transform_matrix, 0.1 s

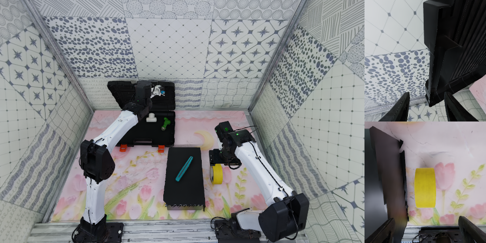R 242 -243 181, 12 0 -99, -1 -100 0, 79. L 611 156 327, 93 31 -20, -21 0 -98, 45. Camera -89 -39 894, 63 -3 -78, -3 -100 2
right matrix: 0.993 -0.007 0.116 0.242 -0.007 -1.000 0.002 -0.243 0.116 -0.003 -0.993 0.181; gripper: 0.079
left matrix: 0.308 -0.208 0.929 0.611 -0.949 0.000 0.315 0.156 -0.066 -0.978 -0.197 0.327; gripper: 0.045

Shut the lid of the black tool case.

right gripper: 0.080
left matrix: 0.332 -0.217 0.918 0.623 -0.940 0.011 0.342 0.158 -0.085 -0.976 -0.201 0.320; gripper: 0.046
